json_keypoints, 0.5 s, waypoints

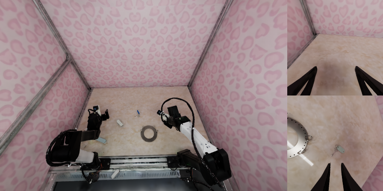R 277 -231 108, 48 12 -87, 74 -59 33, 25. L 380 321 99, 94 10 -32, 11 -99 3, 92. Camera -101 -45 888, 63 0 -77, -2 -100 -1
{"right": {"points": [219.4, -245.9, 211.8, 260.3, -217.9, 100.2, 293.8, -244.3, 115.0]}, "left": {"points": [267.2, 310.0, 137.4, 386.5, 265.8, 100.7, 374.2, 377.1, 97.8]}}

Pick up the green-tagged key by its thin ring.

{"right": {"points": [206.4, -192.0, 206.3, 196.9, -185.3, 84.8, 241.8, -186.7, 89.6]}}
